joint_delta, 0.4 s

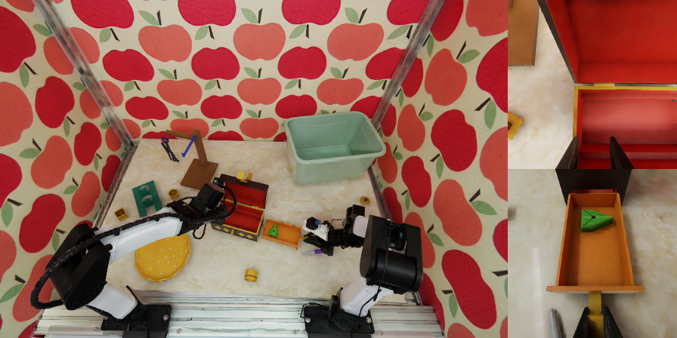R joints -17 97 37 -33 -51 -92, 248 -241 31, 20 75 -63, 96 -27 -2, 14. L joints -40 92 57 -21 -14 -20, 329 79 101, 56 -16 -81, -27 -96 1, 28. Camera -87 -64 885, 61 2 -79, 1 -100 -1

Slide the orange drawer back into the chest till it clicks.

R500500500500500500486 L527496480564515540499
